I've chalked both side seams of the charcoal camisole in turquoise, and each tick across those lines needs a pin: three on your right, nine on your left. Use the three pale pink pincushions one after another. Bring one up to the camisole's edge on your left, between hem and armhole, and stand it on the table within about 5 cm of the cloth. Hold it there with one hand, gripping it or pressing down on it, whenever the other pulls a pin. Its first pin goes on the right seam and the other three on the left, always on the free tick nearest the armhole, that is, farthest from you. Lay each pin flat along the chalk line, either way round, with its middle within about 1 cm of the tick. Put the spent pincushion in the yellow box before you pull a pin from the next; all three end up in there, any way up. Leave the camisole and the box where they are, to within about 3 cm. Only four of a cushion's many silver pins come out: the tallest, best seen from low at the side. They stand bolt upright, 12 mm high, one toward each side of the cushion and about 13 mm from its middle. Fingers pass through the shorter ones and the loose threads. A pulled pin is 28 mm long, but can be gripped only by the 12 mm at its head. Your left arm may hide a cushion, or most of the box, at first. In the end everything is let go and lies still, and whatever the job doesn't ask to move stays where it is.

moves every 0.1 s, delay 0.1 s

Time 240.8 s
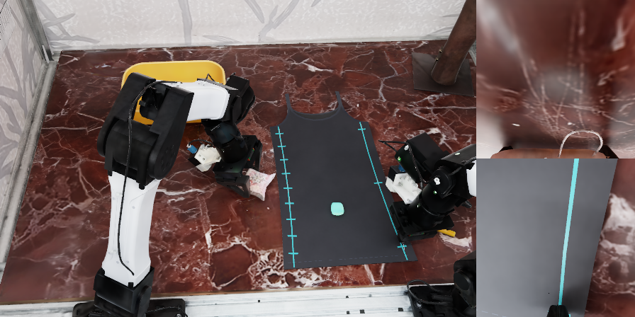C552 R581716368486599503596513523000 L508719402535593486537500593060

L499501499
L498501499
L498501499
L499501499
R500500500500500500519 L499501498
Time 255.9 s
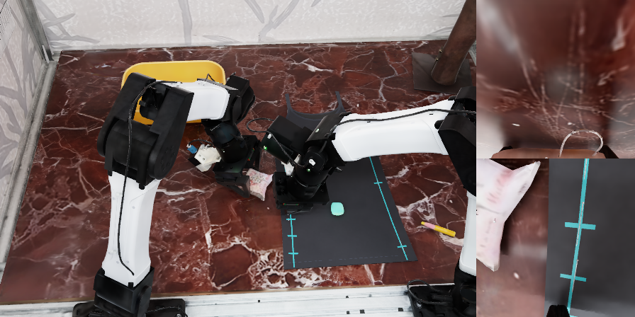C552 R526715384482598506598518510001 L508719402535593486537500593060

R505502497 L499501498
R503501498 L499501499
R502500499 L498501499
L499501499
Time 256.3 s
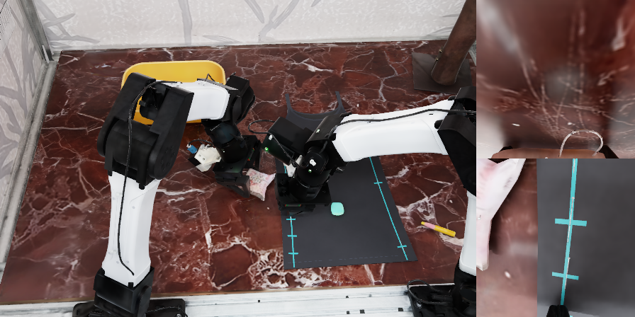C552 R527716383483598505598516510001 L508719402535593486537500593060

L499501499
L499501499
L499501499
R499499500500500501514 L499501499
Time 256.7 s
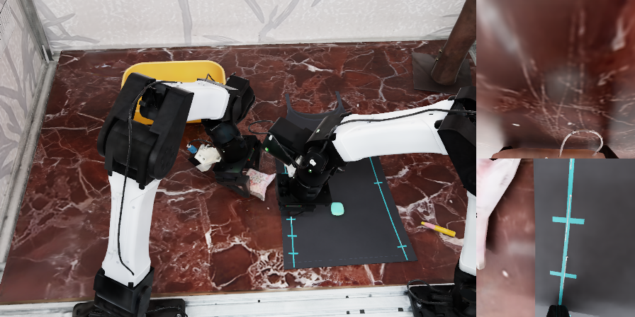C552 R527716383484599504598516510001 L508719402535593486537500593060

R499499500500500501512 L499501499
R499499500500500501508 L498501499
L498501499
L499501499
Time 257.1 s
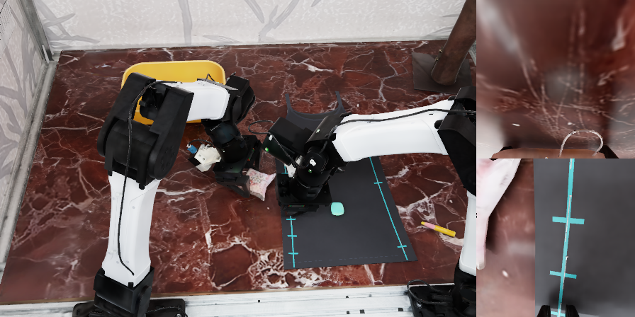C552 R527716383484599504598516510013 L508719402535593486537500593060

L499501499
R500491500 L499501499
R501482499 L499501499
R500475501506496503500 L499501499
R498468503512492506500 L499501499
R495467506517488509500 L498501499
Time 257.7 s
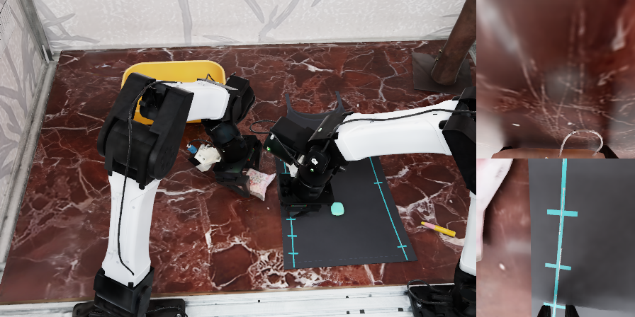C552 R528714382483598505598516511013 L508719402535593486537500593060

R496473508520486509500 L498501499
R493479509522485509500 L499501499
R490480512524484510500 L499501499
R487479515525484511500 L499501498
